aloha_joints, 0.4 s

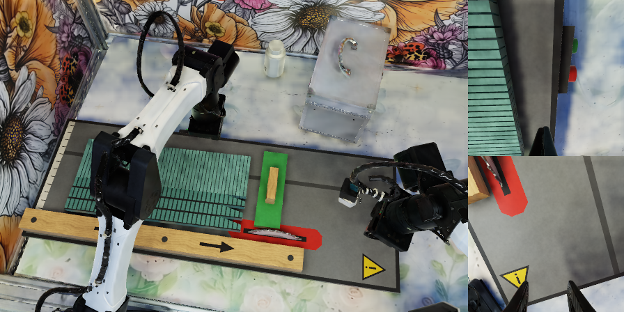R joints 15 67 53 -65 -12 -47, 197 -215 137, 13 25 -96, 89 -45 0, 37. L joints -23 134 124 -79 0 -107, 421 121 96, 3 -1 -100, 99 -12 3, 0. Camera -37 37 896, 45 3 -89, 3 -100 -2
[-0.399, 2.342, 2.171, -1.380, 0.004, -1.861, 0.00, 0.270, 1.168, 0.918, -1.133, -0.211, -0.827, 0.40]

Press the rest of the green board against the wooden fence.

[-0.399, 2.383, 2.143, -1.376, 0.023, -1.860, 0.00, 0.270, 1.168, 0.918, -1.133, -0.211, -0.827, 0.39]
